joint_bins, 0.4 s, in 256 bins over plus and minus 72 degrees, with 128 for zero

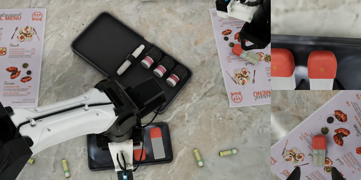R joints 1 126 108 -71 -4 -58, 433 -290 83, 1 8 -100, 85 -52 -3, 42. L joints -54 112 71 -50 0 117, 195 29 17, -4 0 -100, -15 99 1, 38. Camera 3 -4 850, 36 0 -93, 0 -100 0

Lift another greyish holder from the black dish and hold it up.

128 128 128 128 128 128 116 128 125 131 124 129 127 0
